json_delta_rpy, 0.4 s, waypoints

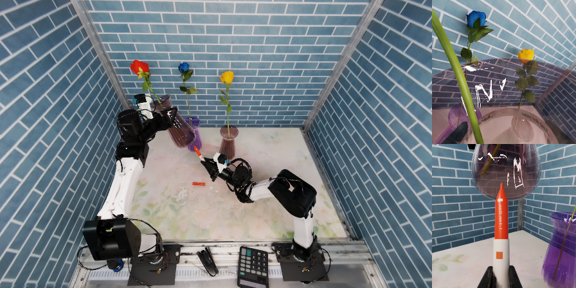R 340 103 206, 50 84 19, 86 -51 1, 14. L 439 242 417, 87 -49 -5, -40 -77 50, 70. Camera -125 65 888, 64 -2 -77, -1 -100 1

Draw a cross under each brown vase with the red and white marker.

{"right": {"position": {"x": 30.7, "y": 41.3, "z": -34.7}, "rotation": {"roll": -2.2, "pitch": 1.6, "yaw": 0.1}, "grip": 0.00}, "left": {"position": {"x": 0.9, "y": 0.0, "z": -1.1}, "rotation": {"roll": 0.1, "pitch": 0.0, "yaw": 0.2}, "grip": 0.31}}
